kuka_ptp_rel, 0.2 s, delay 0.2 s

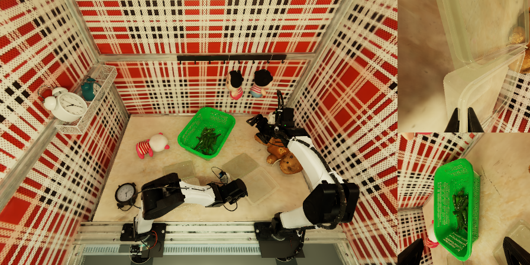R joints 2 86 76 -33 -21 49, 422 -228 247, 67 39 -63, -32 -62 -72, 95. L joints -74 113 63 8 -11 -99, 175 -166 51, 37 -64 -67, 34 -58 74, 12. Camera -112 50 871, 63 0 -78, 0 -100 -1

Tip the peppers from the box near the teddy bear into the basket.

R: GRIP(95.0)
L: PTP_REL {A1 0.07, A2 0.05, A3 0.26, A4 -0.97, A5 0.27, A6 -0.17}
L: GRIP(51.6)
